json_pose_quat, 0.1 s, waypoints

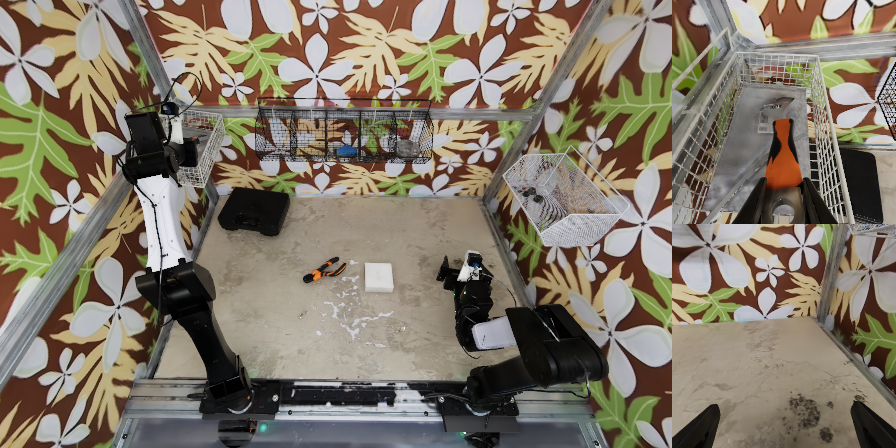R 345 -325 130, 96 -24 -14, -24 -97 5, 95. L 534 472 409, 89 15 -44, 9 -98 -15, 28. Camera -116 60 885, 63 0 -78, 1 -100 0
{"right": {"position": [0.345, -0.325, 0.130], "rotation": [0.097, 0.753, -0.074, 0.647], "gripper": 0.095}, "left": {"position": [0.534, 0.472, 0.409], "rotation": [0.090, -0.847, 0.002, -0.523], "gripper": 0.028}}

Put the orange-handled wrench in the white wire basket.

{"right": {"position": [0.346, -0.316, 0.130], "rotation": [0.085, 0.756, -0.046, 0.647]}, "left": {"position": [0.534, 0.472, 0.415], "rotation": [0.091, -0.843, 0.002, -0.531], "gripper": 0.042}}
